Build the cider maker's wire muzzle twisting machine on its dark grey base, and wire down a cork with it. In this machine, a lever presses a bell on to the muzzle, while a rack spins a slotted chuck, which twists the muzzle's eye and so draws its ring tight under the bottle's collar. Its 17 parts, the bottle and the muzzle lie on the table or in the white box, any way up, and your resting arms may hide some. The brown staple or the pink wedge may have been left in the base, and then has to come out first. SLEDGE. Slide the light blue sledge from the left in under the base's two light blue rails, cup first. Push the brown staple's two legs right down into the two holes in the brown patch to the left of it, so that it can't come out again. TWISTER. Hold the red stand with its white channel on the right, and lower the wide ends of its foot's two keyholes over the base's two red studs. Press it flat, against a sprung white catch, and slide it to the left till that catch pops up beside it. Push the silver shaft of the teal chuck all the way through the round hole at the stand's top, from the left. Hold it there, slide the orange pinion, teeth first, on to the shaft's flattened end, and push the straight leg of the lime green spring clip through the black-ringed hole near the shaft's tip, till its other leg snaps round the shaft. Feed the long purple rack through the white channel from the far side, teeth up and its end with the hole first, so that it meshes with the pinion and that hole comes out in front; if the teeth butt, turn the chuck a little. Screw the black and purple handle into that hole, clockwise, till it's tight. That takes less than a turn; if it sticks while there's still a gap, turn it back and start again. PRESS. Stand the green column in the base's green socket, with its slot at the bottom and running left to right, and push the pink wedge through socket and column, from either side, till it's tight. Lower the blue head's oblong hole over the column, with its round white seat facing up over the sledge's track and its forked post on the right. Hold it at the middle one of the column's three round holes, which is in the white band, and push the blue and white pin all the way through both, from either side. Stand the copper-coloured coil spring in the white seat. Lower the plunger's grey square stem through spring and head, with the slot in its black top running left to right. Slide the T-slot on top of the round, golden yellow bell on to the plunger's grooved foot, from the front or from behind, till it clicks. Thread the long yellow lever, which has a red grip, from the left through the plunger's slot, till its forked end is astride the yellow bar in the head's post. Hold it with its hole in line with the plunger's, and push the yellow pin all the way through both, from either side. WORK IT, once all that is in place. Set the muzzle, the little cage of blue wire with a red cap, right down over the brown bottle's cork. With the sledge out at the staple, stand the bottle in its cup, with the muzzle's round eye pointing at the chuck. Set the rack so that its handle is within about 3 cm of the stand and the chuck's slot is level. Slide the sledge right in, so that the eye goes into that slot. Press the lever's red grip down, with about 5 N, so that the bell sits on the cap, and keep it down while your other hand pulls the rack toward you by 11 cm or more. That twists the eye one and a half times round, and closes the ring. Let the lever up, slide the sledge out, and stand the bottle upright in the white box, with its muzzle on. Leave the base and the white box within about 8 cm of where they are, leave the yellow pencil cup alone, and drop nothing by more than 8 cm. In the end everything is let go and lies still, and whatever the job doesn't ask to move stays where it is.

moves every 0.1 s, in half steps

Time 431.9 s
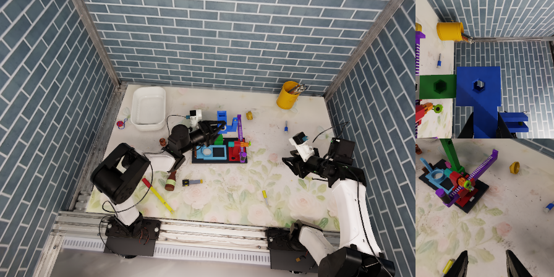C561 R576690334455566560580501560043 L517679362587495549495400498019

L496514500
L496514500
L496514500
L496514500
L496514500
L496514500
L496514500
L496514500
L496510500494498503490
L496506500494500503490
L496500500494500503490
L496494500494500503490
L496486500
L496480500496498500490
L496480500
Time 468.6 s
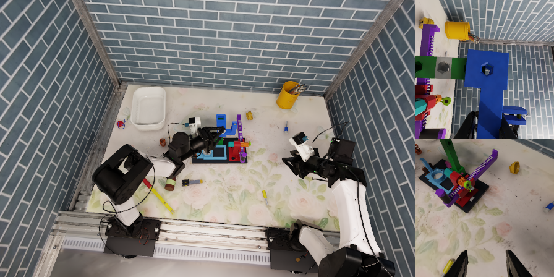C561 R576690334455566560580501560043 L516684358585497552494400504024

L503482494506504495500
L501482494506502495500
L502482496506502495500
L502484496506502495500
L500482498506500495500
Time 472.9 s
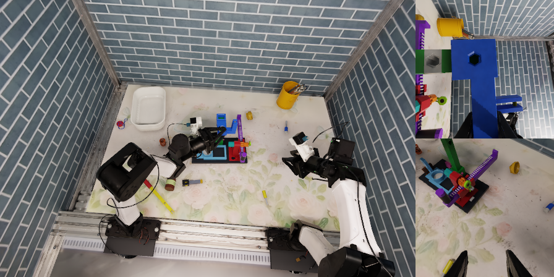C561 R576690334455566560580501560043 L517683357586492549491400499024

L494542501492500503500
L494542503490500505500
L496542502490500505500
L496544502490500505500
L496544502490500505500
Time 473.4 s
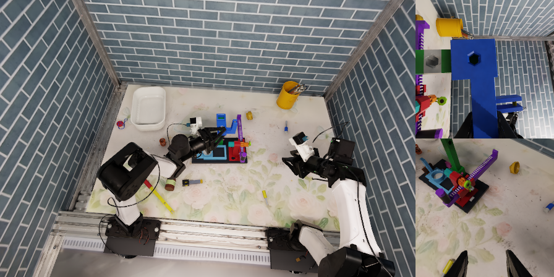C561 R576690334455566560580501560043 L517683357586491549490400498024

L496542502490500505500
L494542503490500505500
L496536500490500505500
L498524500492500505500
L500512500
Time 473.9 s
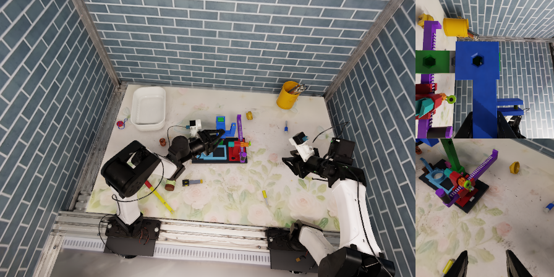C561 R576690334455566560580501560043 L516688357587493550492400501024

L500506500
L500504500
L500504500
L500504500
hold
hold
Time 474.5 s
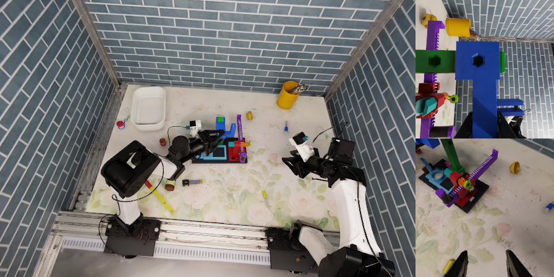C561 R576690334455566560580501560043 L516689357587495550493400503024

hold
L500496500
L500494500
L500494500
L500496500
hold
L500500500502500498500
L498502500
L498504500
L498508500
L498510502500502496500
L500512502
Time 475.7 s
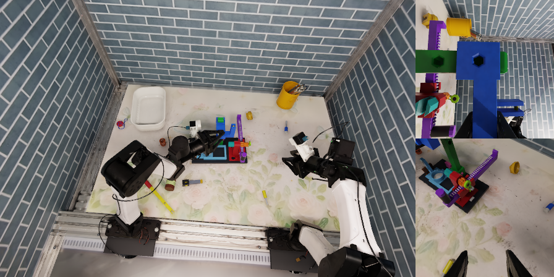C561 R576690334455566560580501560043 L516689357587495549493400503024

L500512502
L500510500
L500508500
L500508500
L500508500
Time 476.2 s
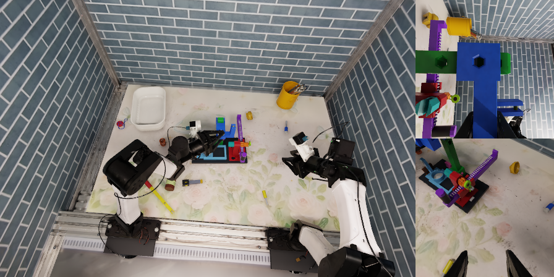C561 R576690334455566560580501560043 L516690358587495549492400503024

L500508500
L500504500
hold
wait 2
L502502498
L504504496
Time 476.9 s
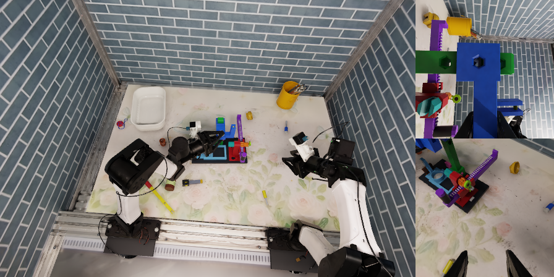C561 R576690334455566560580501560043 L516691357587494549491400503024

L504506498
L504508498
L504506498
L504504498
L504502498
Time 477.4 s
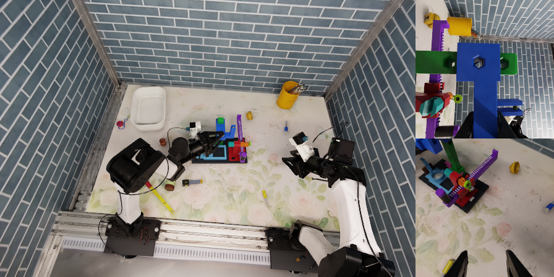C561 R576690334455566560580501560043 L516691357587494549491400503024

L504502498
L504502498
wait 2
R512508527504512500500
R527516554506526497500
R531520562506532497500
R538532571504538498500
R541534577506542499500
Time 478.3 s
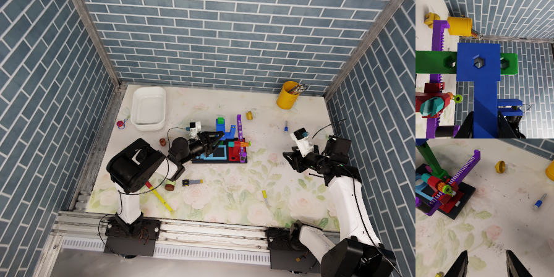C561 R580693342464566566588500548043 L516692357587494549491400503024

R545542584504546500500
R548542588504550500500
R540524571508540499500
R540522569510542499500
R542526573510544499500
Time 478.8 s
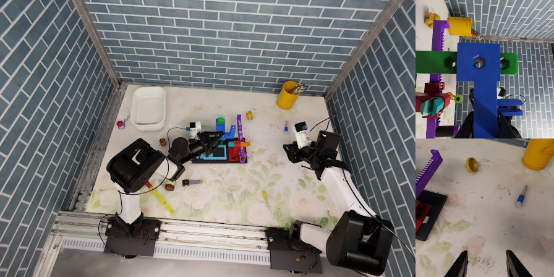C561 R586702353480567572596501527043 L516692357587494549491400503024

R536528567506538499500
R538536567504540500495
R540534569504542498495
R534524565506536497500
R536524571508538497500
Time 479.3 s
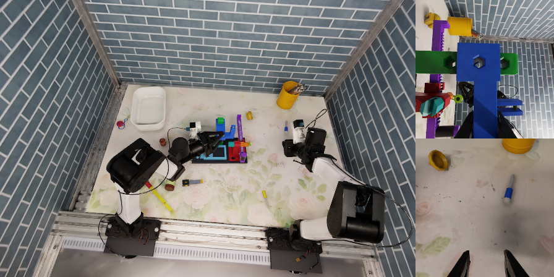C561 R590713361493571570600502508039 L516692357587494549491400503024

R537516577510538497500
R534508573510534497500
R530508566510530497500
R527504558510528495500
R525504554510526495500
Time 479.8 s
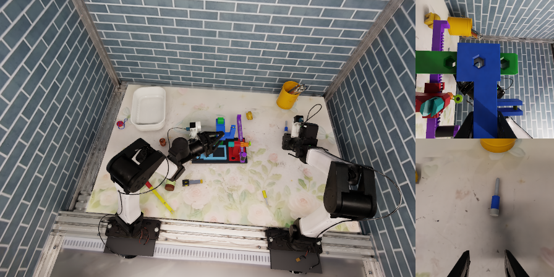C561 R595720371506572569600501490039 L516692358587494549491400503024

R520504546508522497500
R520500540508518497500
R515498537508516497500
R513498535508514497500
R511498533508512497500
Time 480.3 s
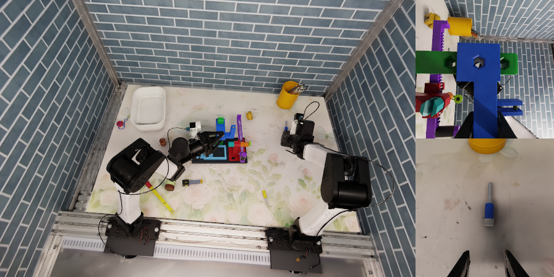C561 R597723375511572568598501483039 L516692358587494549491400503024

R511500531506512497500
R511500531506512495500
R509498529508510495500
R508494523508508495500
R508492517508508497500
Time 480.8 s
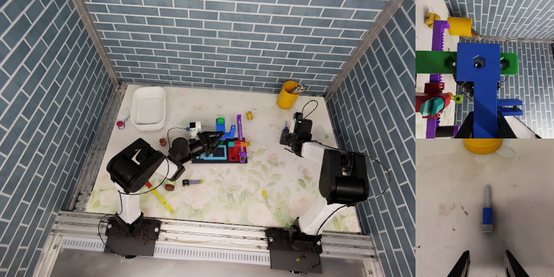C561 R597725378514572568598501479039 L516692358587494549491400503024

R508490517508506497500
R506490518508506497500
R506490518506506497500
R503492516506504497500
R503494510
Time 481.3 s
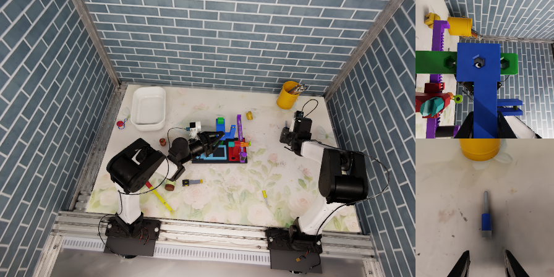C561 R598723380516570569597501477039 L516692358587494549491400503024

R502498504
hold
hold
R500504498
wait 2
R505512512
R508520521
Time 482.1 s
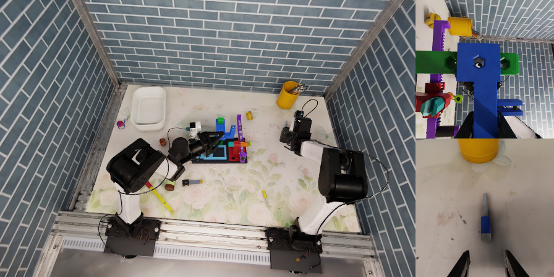C561 R598724381517570569597500477039 L516692358587494549491400504024

R508522525502500500500
R506518524
R506510522
R506506524
R506504522
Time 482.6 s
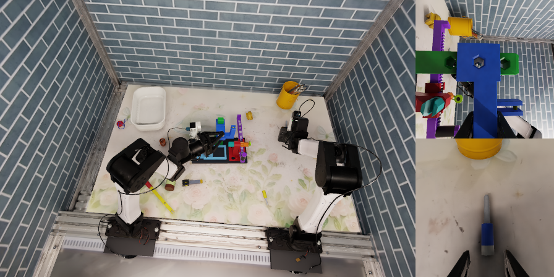C561 R599729384517570569597500477039 L516692358587494549491400503024

R506506518
R505508514500498500500
R505508514
R505508512
R507506507
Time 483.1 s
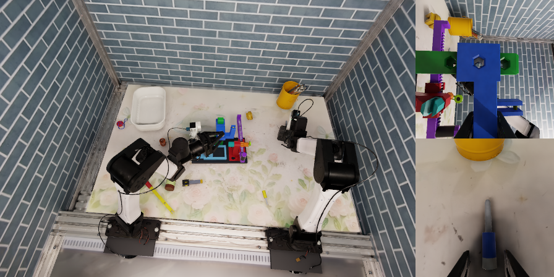C561 R599731387517570569597500477039 L516692358587494549491400503024

R506502503
R504498504500498500482
R504496504500498500482
R504498502500498500490
R504500500
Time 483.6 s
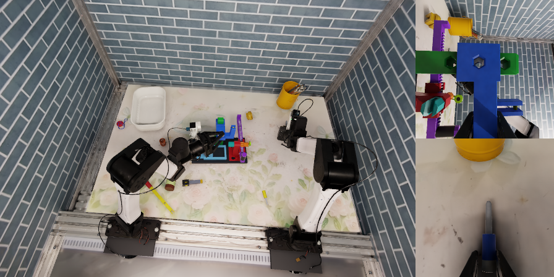C561 R599731387517570570597500477021 L516692358587494549491400503024

R504500500
R504500500
R502502500500500500487
R500502498500500500487
R500502498498500500494
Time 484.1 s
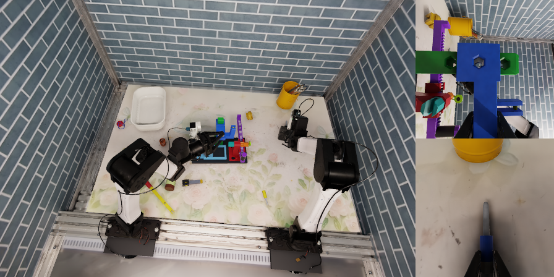C561 R600731387517570570597500477014 L516692358587494549491400503024

R500502498498500500494
R500502498498500500494
hold
hold
hold
hold
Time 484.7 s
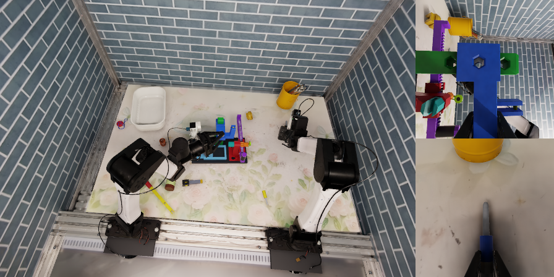C561 R600731387517570569597500477014 L516692358587494549491400503024

hold
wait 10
R495484492496498500490
R493464489492494501490
R479446488494482501490
R465428489498470502490
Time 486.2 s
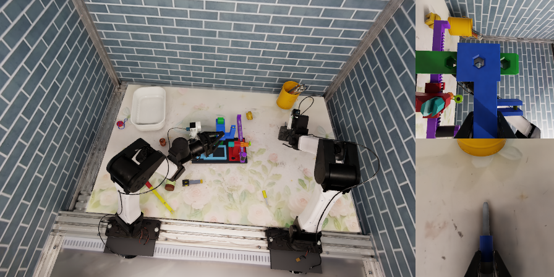C561 R598730385513574566598500481014 L516692358587494549491400503024

R451422494506456501490
R442422499510448501490
R437430495510444501490
R433436492510440503490
R433436490510440503490
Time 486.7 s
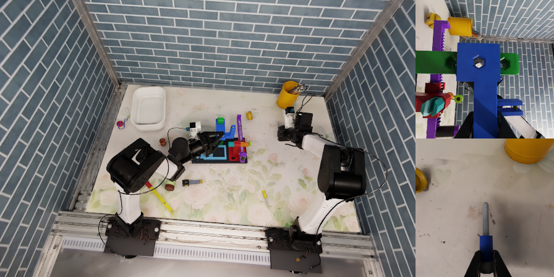C561 R589723383492575565599502510014 L516692358587494549491400503024

R433434490510440503490
R431430490510440503490
R427430488510438503490
R426432484510438505490
R424436481508438505490
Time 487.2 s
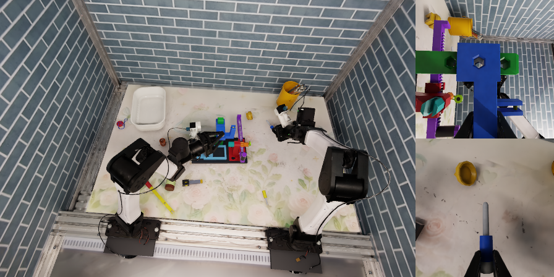C561 R579717381468575558590505542014 L516692358587494549491400503024

R426438476508438505490
R426438476508438505490
R423442473506436505490
R419448469505436508490
R421458467501436508490
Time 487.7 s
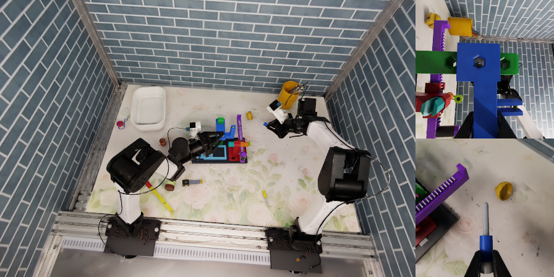C561 R568706380449572547571504571014 L516692358587494549491400503024

R422470463497438508490
R424474458495438508490
R424472454495438508490
R424468454495438508490
R426466454495440508490
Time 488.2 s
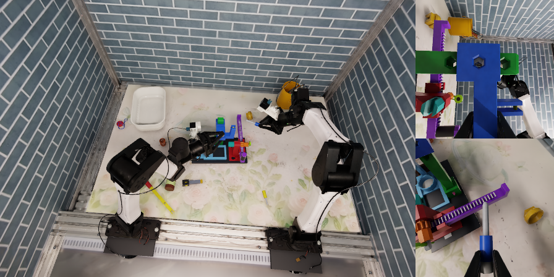C561 R557701378436572526542505591014 L516692358587494549491400503024

R430468456495442508490
R434470456493446509490
R440474459493452509490
R445476463493456509490
R449478466493464509490
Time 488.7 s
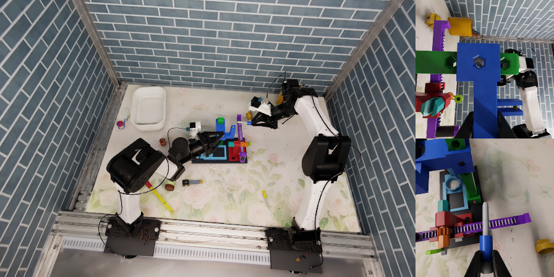C561 R547696377431572508514503599014 L516692358587494549491400503024

R451478472493470509490
R452484474493478509490
R454486476493484509490
R458490478493488509490
R464490483493492507490
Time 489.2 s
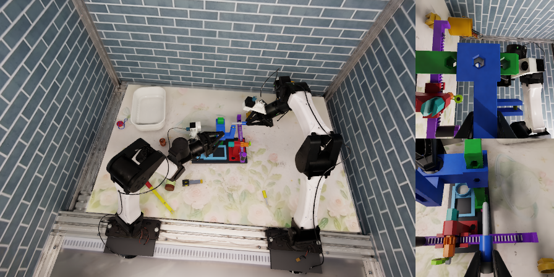C561 R541694376430571500503503600014 L516692358587494549491400503024

R467492487495494506490
R467494485495494506490
R465494485495496506490
R467494487495498506490
R473494488495498506490
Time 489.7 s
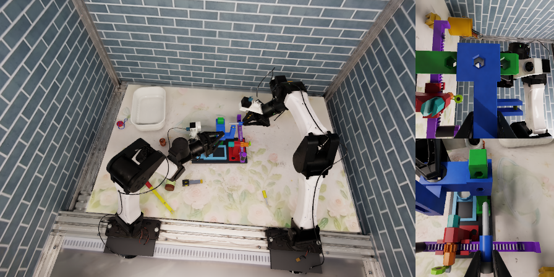C561 R537694376430571499501503600014 L516692358587494549491400503024

R479494490495500506490
R483494489493500507490
R483494489493500507490
R483494489493500507490
R483494489493500507490
R485496489495500506490
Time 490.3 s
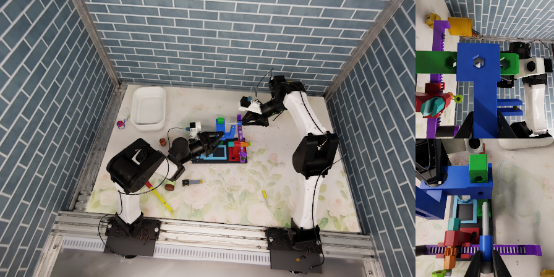C561 R536693375429570498501504600014 L516692358587494549491400503024

R489496491494500505490
R495500492
R499502494
R502502496
R502502496
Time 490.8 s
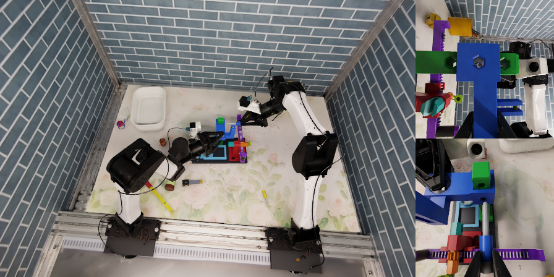C561 R535693375427569497501505600014 L516692358587494549491400503024

R502502498
hold
hold
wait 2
R502504500500500504490
R504504502501500508490
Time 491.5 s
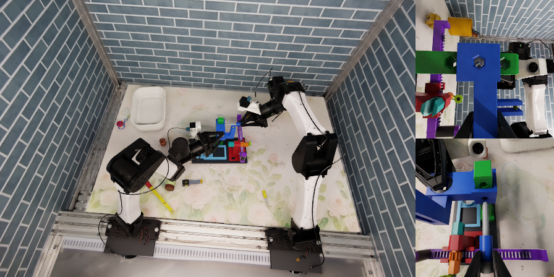C561 R535694374427568495501508600014 L516692358587494549491400503024

R498504500501498508490
R488496503505498506490
R491494507506498503490
R495496506506498503490
R499494506506498501490
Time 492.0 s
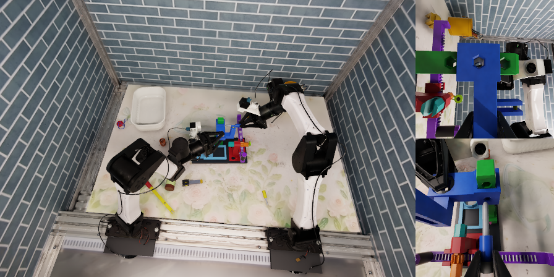C561 R534694373426567494501509600014 L516692358587494549491400503024

R499494506506498501490
R499496506506500501490
R499494506506500501490
R499494506
R498492504
R498492502
R500494502
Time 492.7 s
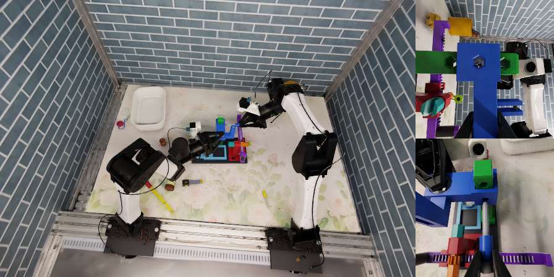C561 R534695374426567496501507600014 L516692358587494549491400503024

R500494500
R500494500
R500494498
R500494498
R500494498
R500494498
R500494498
R500494500
R500496500
hold
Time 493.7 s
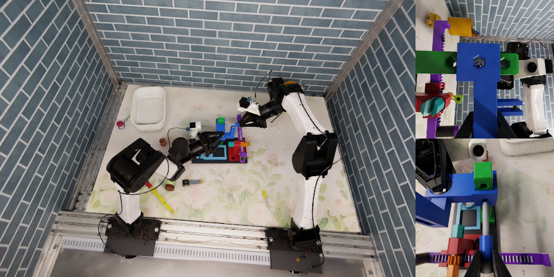C561 R534694374425566496500506600014 L516692358587494549491400503024

hold
R500498500
R498496498
R496496498
R494496501
R492498501
R492502501
R492502503
R496502502
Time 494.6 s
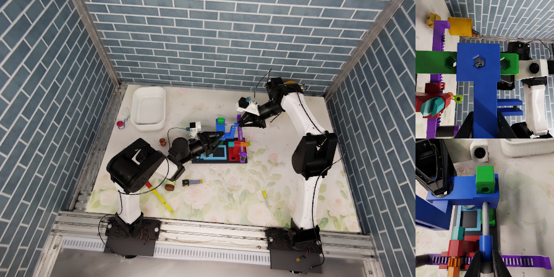C561 R533694374425566496500506600014 L516692358587494549491400503024

R498502502
hold
hold
hold
hold
hold
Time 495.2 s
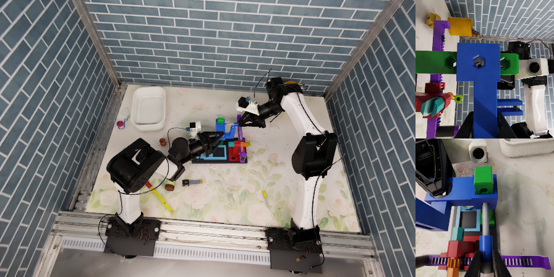C561 R532694374425566496500506600014 L516692358587494549491400503024

hold
R496502500
R492500503
R490500503
R490500503
R490500503
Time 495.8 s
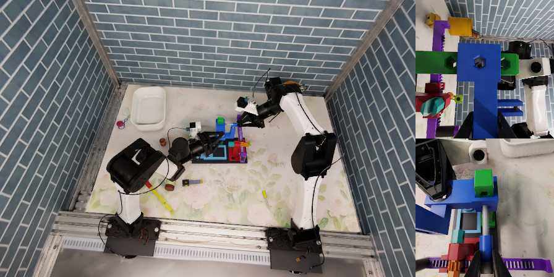C561 R531694374425566496501507600014 L516692358587494549491400503024

R488502503
R492500503
R492502503
R494500503
R494500503
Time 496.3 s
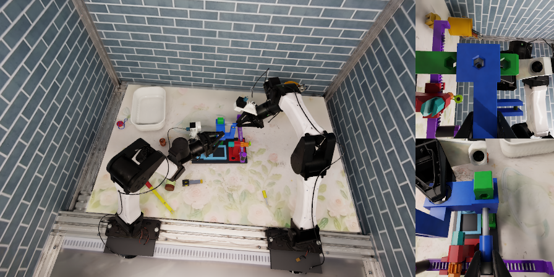C561 R531694374426567496501507600014 L516692358587494549491400503024

R496500502
R496500502
R496500502
R496500502
R496500502
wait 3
R492500503
R486498503498498502490
R478500504
R472500504498500502490
R466500503
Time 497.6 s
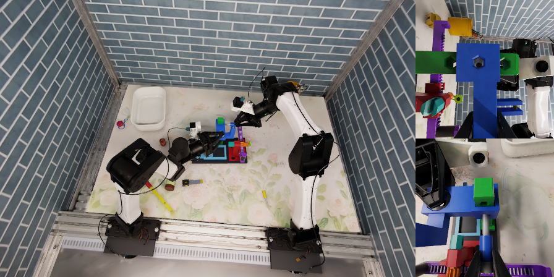C561 R528693374427568496500506600014 L516692358587494549491400503024

R470500503
R480500502496502504490
R482500502497500506490
R482500502497500506490
R482500502497500506490
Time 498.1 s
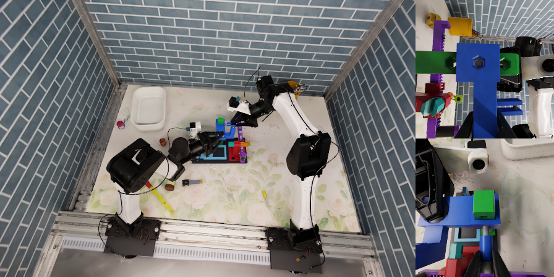C561 R525693374427569496500506600014 L516692358587494549491400503024

R478498500499498508490
R474496498499498508490
R478496498499498510490
R484496497497498510490
R488496497497498508490
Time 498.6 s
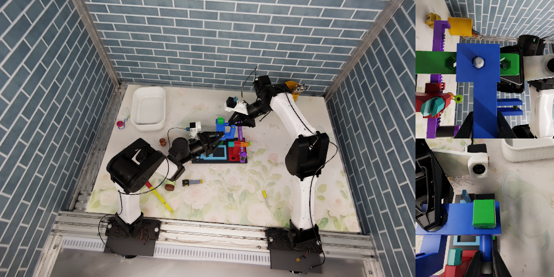C561 R522693374427569496499505600014 L516692358587494549491400503024

R490496497497498508490
R490496497497498508490
R490496497497498508490
R490496497497500508490
R490496499497500508490
R492496499497500508490
R492496499497498508490
R492496499497498508490
R492496499499498506490
R492496499
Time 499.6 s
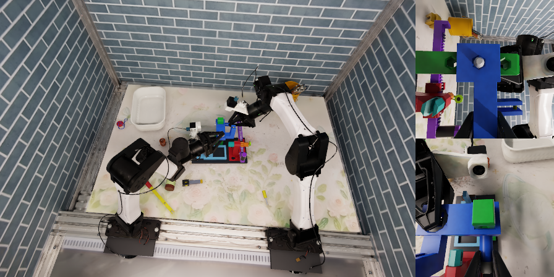C561 R522694374426567495500507600014 L516692358587494549492400504024

R492496499
R500498500500500502490
R508502503500502498490
R508502503500502498514 L500500500500500500512
R508502503500502498506 L500500500500500500512
R508502503 L500502500500500500507
R527522508500506482500
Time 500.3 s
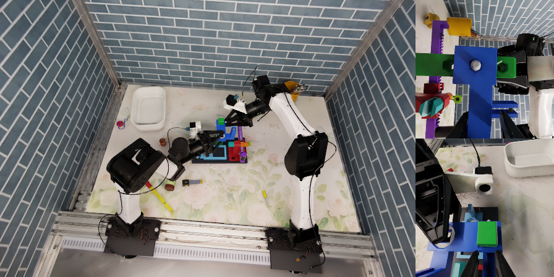C561 R518690373420560492496508600020 L516691358587494549491400503036

R537530513500508478500
R535532511500508476500
R533532509502506476500
R531530511502506478513 L500502500
R527526510502506480513
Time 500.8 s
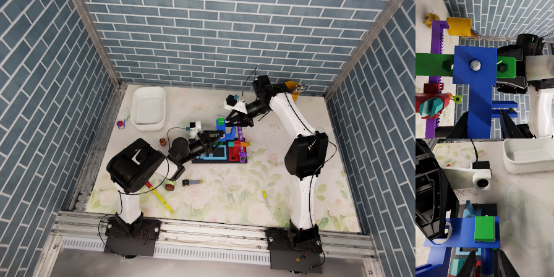C561 R519691373422562493497507600025 L516691358587494549491400503036

R522522504501504484508 L487500493
R514518499499500488500 L475500486500502500500
R517504492497498492500 L460508477500502502500
R525492490495498494500 L449512468499502506500
R536474497 L445514471499502516500
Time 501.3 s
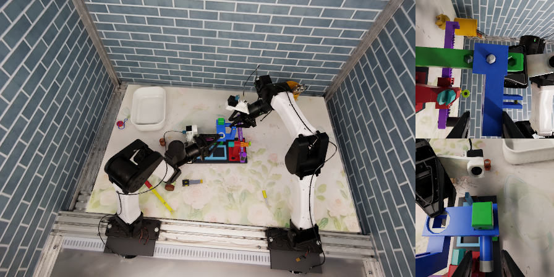C561 R523692374425566494500509600033 L511695355587497549494400505036

R543464504502500498500 L450514474500504524500
R547460512508508501500 L458520482499506532500
R549462514510516503500 L465534487495506539500
R545460510513524507500 L471544488494506541500
R537442511521530508500 L473550488492506543500
